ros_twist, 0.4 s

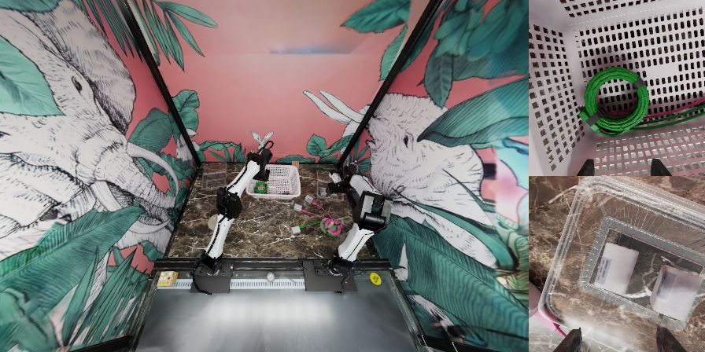R 419 -382 95, 31 15 -94, 14 -98 -11, 53. L 458 70 161, 28 -5 -96, -20 -98 -1, 39. Camera -119 63 900, 63 -1 -77, 0 -100 2

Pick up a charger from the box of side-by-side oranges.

right_twist: {linear: {x: 0.033, y: -0.054, z: -0.019}, angular: {x: -0.11, y: 0.19, z: -0.36}}
right_gripper: {position: 0.054}
left_twist: {linear: {x: -0.001, y: 0.001, z: 0.000}, angular: {x: 0.00, y: 0.00, z: 0.00}}
left_gripper: {position: 0.038}
